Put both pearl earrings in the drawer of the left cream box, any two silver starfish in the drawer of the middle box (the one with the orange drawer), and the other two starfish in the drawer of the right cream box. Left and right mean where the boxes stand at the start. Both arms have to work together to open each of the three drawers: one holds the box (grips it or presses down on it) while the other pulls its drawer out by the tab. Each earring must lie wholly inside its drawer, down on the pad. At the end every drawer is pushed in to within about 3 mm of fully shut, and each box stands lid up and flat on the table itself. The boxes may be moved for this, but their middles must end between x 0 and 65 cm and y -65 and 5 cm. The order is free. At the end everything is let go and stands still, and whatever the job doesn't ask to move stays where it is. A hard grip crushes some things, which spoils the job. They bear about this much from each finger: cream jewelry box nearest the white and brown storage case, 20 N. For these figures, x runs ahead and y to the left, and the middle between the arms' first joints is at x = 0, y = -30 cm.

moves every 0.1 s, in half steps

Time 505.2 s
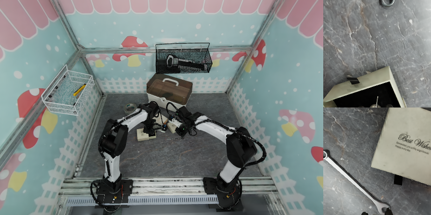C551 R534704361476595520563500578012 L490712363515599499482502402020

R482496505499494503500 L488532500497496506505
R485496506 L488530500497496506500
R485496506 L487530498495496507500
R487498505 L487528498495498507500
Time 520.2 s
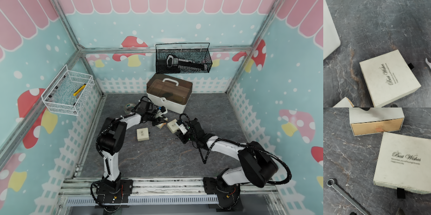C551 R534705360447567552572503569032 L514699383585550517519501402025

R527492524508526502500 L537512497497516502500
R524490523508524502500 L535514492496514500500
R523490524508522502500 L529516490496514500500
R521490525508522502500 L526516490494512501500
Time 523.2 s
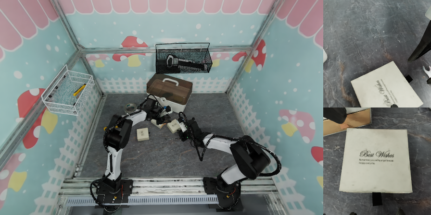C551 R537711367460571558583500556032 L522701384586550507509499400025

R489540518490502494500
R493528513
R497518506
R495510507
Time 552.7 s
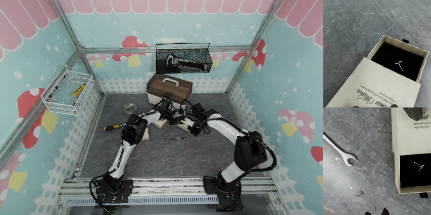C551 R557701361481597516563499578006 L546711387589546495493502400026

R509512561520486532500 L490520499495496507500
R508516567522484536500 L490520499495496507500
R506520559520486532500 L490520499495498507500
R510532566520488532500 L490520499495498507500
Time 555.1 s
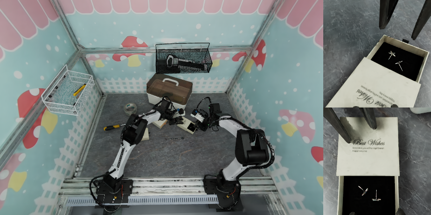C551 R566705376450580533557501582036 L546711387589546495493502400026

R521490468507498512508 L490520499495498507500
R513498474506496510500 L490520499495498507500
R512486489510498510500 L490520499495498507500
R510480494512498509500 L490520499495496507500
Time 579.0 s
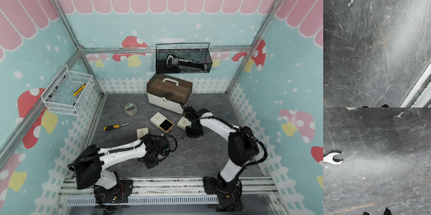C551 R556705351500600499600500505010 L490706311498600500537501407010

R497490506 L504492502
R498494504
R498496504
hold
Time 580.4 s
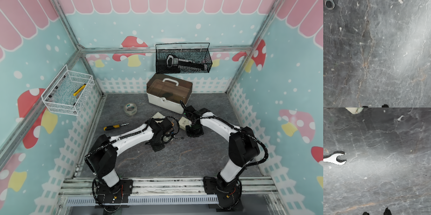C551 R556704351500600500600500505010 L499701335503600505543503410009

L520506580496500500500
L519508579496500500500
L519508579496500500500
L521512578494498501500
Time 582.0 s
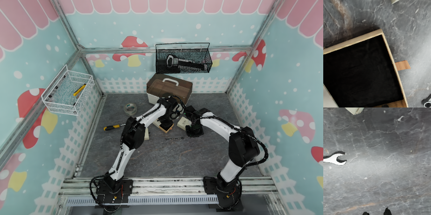C551 R556704352500600501600500505010 L512710376505600507549504413009

L499548503494502497500
L500542504494502497500
L498542501493502499509
L497540499493502499509
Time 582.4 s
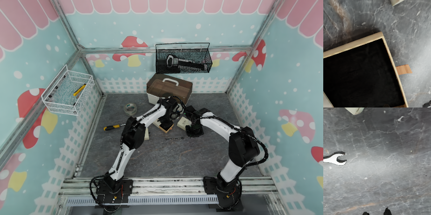C551 R556704352499600501600500505010 L513711377506600508549504413014

L497540499493502499506
L496540500493502499500
L495540498493502499500
L495536498493500499500
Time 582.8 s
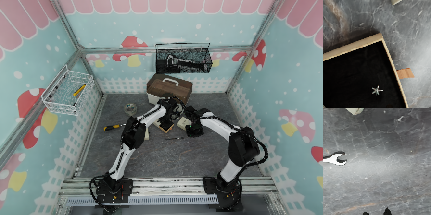C551 R556704352499600501600500505010 L513713377506600507549503413017

L498496501
L503450505
L503412510503500494500
L496392509506500490500
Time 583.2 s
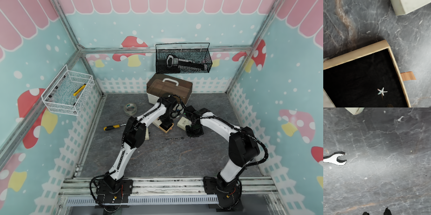C551 R556704352499600501600500505010 L514710379509599507549502413017

L486416499502500492500
R479502516504490500500 L471440502509498483500
R456504532509478500500 L464452509516498472500
R436506550512468500500 L464452518525496463500
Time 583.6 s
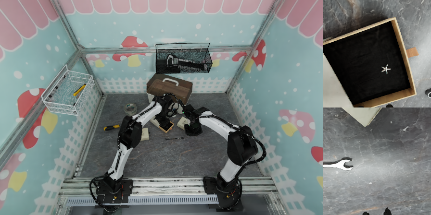C551 R553703355499600503600501509010 L507708377512599504551497414017

R427510553514462501500 L478442542536496454500
R441510542512468500500 L499444547537500456500
R444508543512468500500 L505450545538502458505
R440506548513466502500 L502454545537502456505
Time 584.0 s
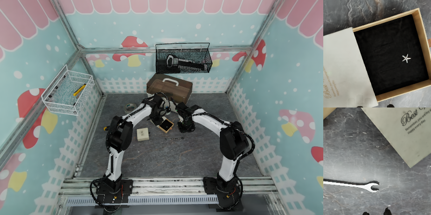C551 R543704363496600509597502525010 L501708381528595515553497416020

R444508543512468500500 L501454538534502462500
R439510542513466502500 L497446543536500461500
R435510544513464502500 L497442548538500458500
R442508540510468501500 L498444538536502461500
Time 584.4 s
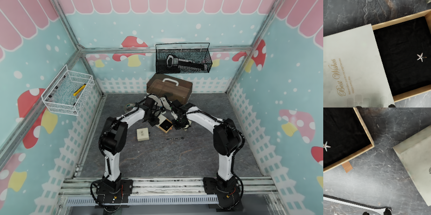C551 R533705370492599514592502540010 L497710384541588523555496417021

R438510544511466503500 L496444541537500460500
R435510544511464503500 L497442543539500459500
R439510539509468504500 L498440538537502463500
R437520535507466505500 L492438543540500461500
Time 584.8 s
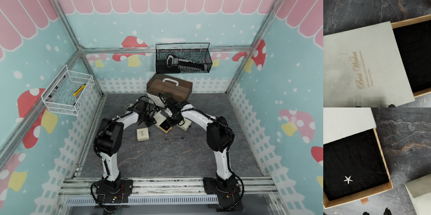C551 R524705378488597519585500553010 L493711387552579532557495418021

R436530534508466507500 L490436547544500457500
R450540521505472504500 L483438547547500453505
R464548509502482503500 L477436550548498450505
R477540499499488503500 L489438541539500464500
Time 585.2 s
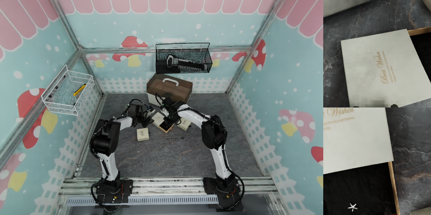C551 R519709382485597520578499562010 L487711391565562544559495419025

R482534496500492504500 L504438532532502475500
R486532492498494504500 L518440524523504484500
R490534487496496500500 L517452513517504490500
R490528487496496500512 L514462508512502493500
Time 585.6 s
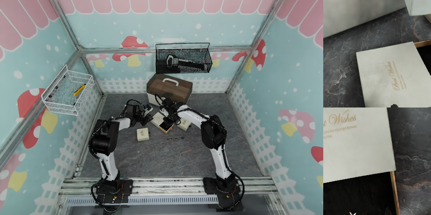C551 R518710383484596522578499563012 L487707394568555548559498419025

R492528486496496500512 L513466507510502494500
R494528485496496500508 L510468506509502495500
R494528485495496498500 L508474502507502496500
R494524485495496498500 L507478501505502497500
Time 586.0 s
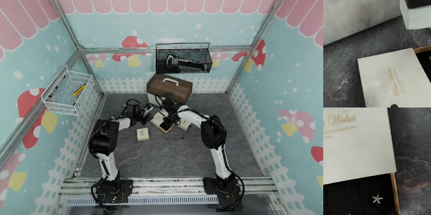C551 R518711383484596522578499563021 L487705395570552550559499419025

R492522486496496500500 L504482500
R493492488496496500500 L508494502
R493456492 L511504507
R495444498 L511508507
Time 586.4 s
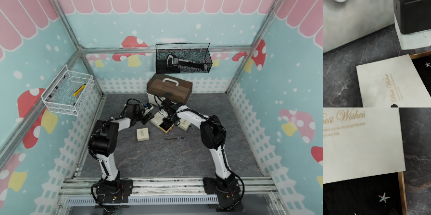C551 R517710382483596521576500564021 L489703395571550550558500418025

R501424497506496506500 L515514514
R510422485510494510500 L516520521
R523444468521488520509 L524528530
R526454465532486532509 L527538535
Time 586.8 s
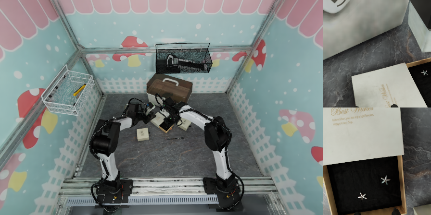C551 R519706379481596521575500567025 L492702395572549549556500417025

R520466475539484540510 L521550534498494504500
R503466501542484543506 L512552530496494505500
R493464520542488541500 L506550527498492504500
R486458528534492531500 L500538525498492505500
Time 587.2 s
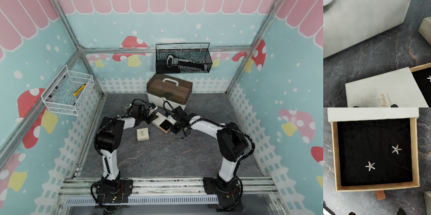C551 R525709370467590529569502572034 L496707398573549548556499417025

R486456524530492529506 L497536520500494504500
R489456520529494527506 L496536518498494505500
R499462510525494525500 L494542517498494505500
R501464511523494524500 L492546514496494505500
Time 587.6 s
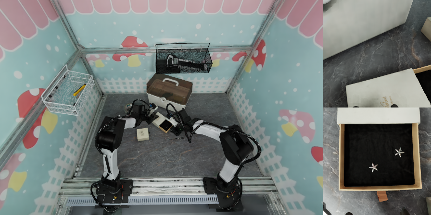C551 R525709369457583535566502575039 L497708399572548549556500417025

R498462513523494524500 L493546513496494505500
R500462512523494524500 L493548511496494505500
R497460511521496520500 L492546509496494505500
R494458515518498515500 L492544507494496506500
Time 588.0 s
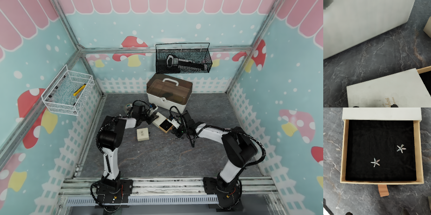C551 R526710368451579538564502577039 L497709399572548550557500418025

R492456518514500513500 L492540507494496506500
R494460517513500511500 L491540505494496506500
R495462516510500510500 L491540505494496506500
R496464514509500508500 L491540505494496506500
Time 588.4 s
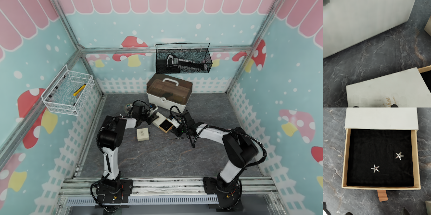C551 R525708369449576540563502577039 L497710400572548550557500418025

R500470512508502507500 L491534505494496506500
R499480507505500504500 L492528502494496506500
R500492504 L491528500492496507500
L493526495491496505500
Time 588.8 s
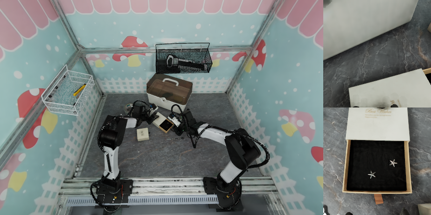C551 R525705371447573542563501577039 L497711401572547551557502418025

L493526492491496505500
L493524492491498505500
L493524492491498505500
L493524492491498505500
L493524492491498505500
L493522492493498504500
L494520494493498504500
L494520494493498504500
L494522494493498504500
L494520494493498504500
L494520494493498504500
L494520494493498504500
L494520494493498504500
L494520494493498504500
L494520494493498504500
L494520494493498504500
L494520494493498504500
R500530500500502500495 L494520494493498504500
R502556499500504500495 L494520494493498504500
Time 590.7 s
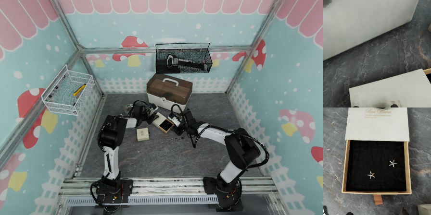C551 R525705371447573542563501577037 L497711401572547551557502418026

R502570499500504500495 L494522494493498504500
R506572494 L494520494493498504500
R503548498 L494520494493498504500
R501528502504506502500 L494520494493498504500
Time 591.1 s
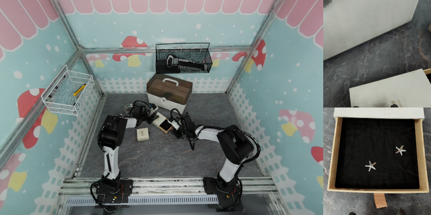C551 R525715370448575541563502577034 L497711401572547551557502418026

R495516507505506504500 L494520494493498504500
R492516509504506502500 L494520494493498504500
R482516517 L494520494493498504500
R474514524 L494522494493498504500
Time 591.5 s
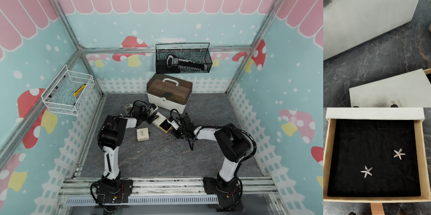C551 R524717372447574542564502577034 L497711401572547551557502418026

R459502537 L494522494493498504500
R450496542 L494520494493498504500
R447496544 L494520494493498504500
R447496541 L494520494493498504500
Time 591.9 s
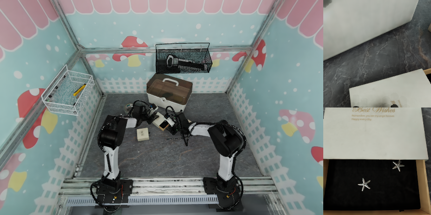C551 R516717380447573543564501577034 L497711401572547551557502418026

R451498539 L494520494493498504500
R455500535 L494520494493498504500
R465502527 L494520494493498504500
R473504518 L494520494493498504500
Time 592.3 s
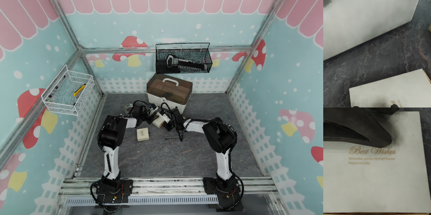C551 R510717386447573543564501577034 L497711401572547551557502418026

R486506508 L494520494493498504500
R488504502 L495520491493498504500
R489502501 L495520491493498504500
R489502501 L495520491493498504500
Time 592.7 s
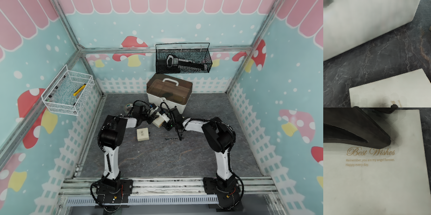C551 R509717386448574543565501576034 L497711401572547551557502418026

R505490488 L495490491493498504500
R518480476505502504500 L495466491495498503500
R524476470505500504500 L495456491495498503500
R525458472508500507500 L483450482
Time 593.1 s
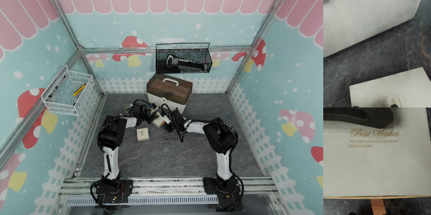C551 R512718383449575542565502576034 L496711401570551550558501419026

R515438487513500511500 L477444476
R511436491512500514500 L476440474502504496500
R510446490511500512500 L476438477506504494500
R510458490509500511500 L479436484509504492500
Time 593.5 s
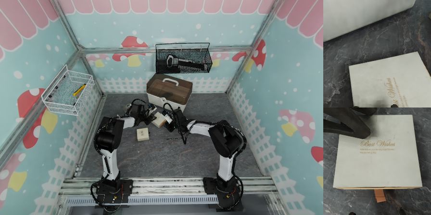C551 R512710381445570546565500576034 L492711397567557548560498420026

R513468490508502509500 L486432487513504490500
R513468490507502508500 L490430490515506489500
R512466493507502508500 L492426493516506488500
R512464493505502509500 L493424495516506488500
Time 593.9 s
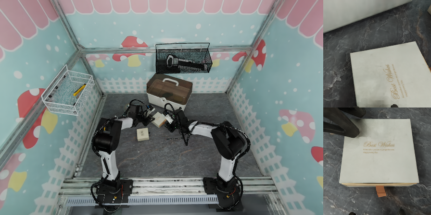C551 R513708380444568547564500576034 L489711395566558548560497420026

R513466495505502509500 L495422496518506487500
R512476493504502507500 L500422500518508487500
R510482494503502505500 L505422504521508488500
R509486495 L508422507521508488500
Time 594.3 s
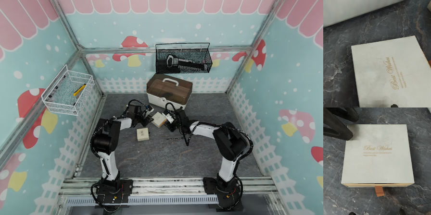C551 R514706380443567548564500576034 L487711393566559547561496421026

R509486495 L511422507523508487500
R509486495 L511420507523508487500
R509486495 L509420508523508487500
R507486496 L512422509523508487500
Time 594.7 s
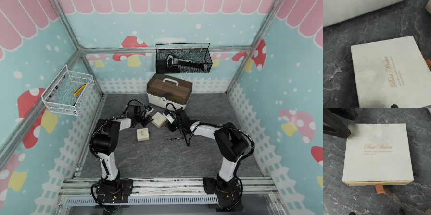C551 R514705379443566548565500576034 L487709393566558547560496420026

R504490500 L511428512521508488500
L511448512518506492500
L509470511513504495500
L504486511508500498500
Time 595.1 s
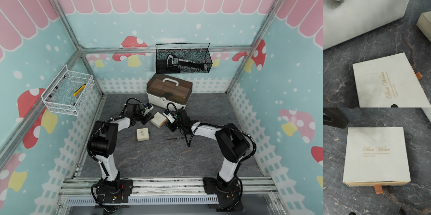C551 R515704379442565549565501576034 L489702394570552549558499418026

L502492508
L500496504
hold
hold
